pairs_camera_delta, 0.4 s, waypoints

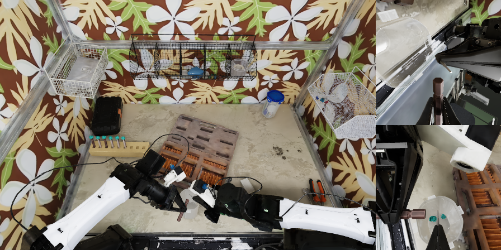R 29 256 709, -75 8 66, 42 -71 56, 2. L -19 276 679, 74 61 28, 56 -35 -75, 10. Camera 885, 0 -63 -78

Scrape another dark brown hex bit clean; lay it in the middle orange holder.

R: position x=+2 y=-10 z=-19 rotation rx=+1.4 ry=-2.8 rz=+1.8 grip=-2 | L: position x=-7 y=-54 z=+38 rotation rx=+0.4 ry=+0.9 rz=-0.2 grip=-10
